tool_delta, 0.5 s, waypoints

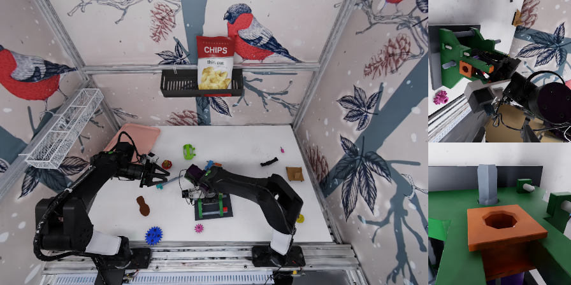R -26 802 364, -1 97 26, -10 -26 96, 32. L -204 666 378, 91 41 2, 39 -89 24, 33. Camera 881, -1 77 64, 100 1 0

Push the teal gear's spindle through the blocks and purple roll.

R501501499500502500468 L501500500500500501501
